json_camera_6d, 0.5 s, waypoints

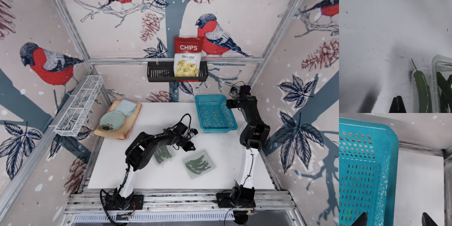R 471 -66 1050, 1 4 100, 99 -14 -1, 58. L 162 240 918, 74 51 43, 34 26 -90, 0. Camera 898, 0 -64 -77
{"right": {"position": [0.471, -0.066, 1.050], "rotation": [-0.136, -0.990, 0.040, 0.991, -0.136, -0.007], "gripper": 0.058}, "left": {"position": [0.162, 0.240, 0.918], "rotation": [0.577, -0.817, -0.017, 0.343, 0.260, -0.903], "gripper": 0.000}}

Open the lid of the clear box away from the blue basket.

{"right": {"position": [0.418, -0.046, 0.991], "rotation": [-0.547, -0.837, -0.008, 0.833, -0.546, 0.093], "gripper": 0.058}, "left": {"position": [0.162, 0.240, 0.918], "rotation": [0.576, -0.817, -0.017, 0.342, 0.260, -0.903], "gripper": 0.000}}
